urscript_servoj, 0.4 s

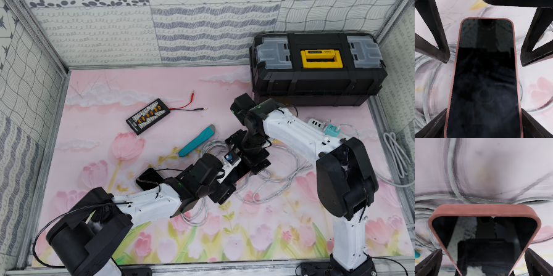R joints 29 121 94 -63 -14 82, 324 -65 56, -14 21 -97, -80 -60 -1, 87. L joints -48 99 45 6 0 4, 280 -9 47, 42 -52 -74, -77 -63 0, 74. Camera -18 42 921, 44 0 -90, -3 -100 -1
servoj([0.5145, 2.1107, 1.6369, -1.1014, -0.2388, 1.4397]) # right
rq_move(1) # right
servoj([-0.8413, 1.7199, 0.7888, 0.1033, 0.0076, 0.0643]) # left
rq_move(41) # left

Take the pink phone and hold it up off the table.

servoj([0.5151, 2.1292, 1.6358, -1.0980, -0.2393, 1.4420]) # right
rq_move(0) # right
servoj([-0.8413, 1.7189, 0.7888, 0.1033, 0.0076, 0.0643]) # left
rq_move(156) # left
